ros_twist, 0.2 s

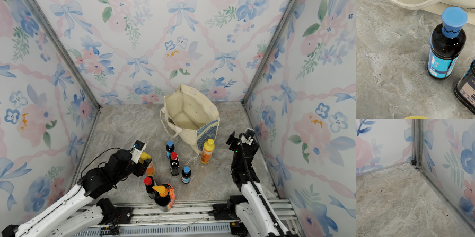R 305 -374 228, 88 -43 -19, -44 -90 -2, 92. L 214 126 221, 66 -43 -62, -56 -83 -1, 67. Camera -90 -32 918, 61 -1 -80, -3 -100 -1

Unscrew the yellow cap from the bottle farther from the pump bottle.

right_twist: {linear: {x: 0.000, y: 0.000, z: 0.000}, angular: {x: 0.00, y: 0.00, z: 0.00}}
right_gripper: {position: 0.092}
left_twist: {linear: {x: 0.001, y: -0.002, z: -0.008}, angular: {x: 0.04, y: 0.03, z: 0.03}}
left_gripper: {position: 0.066}
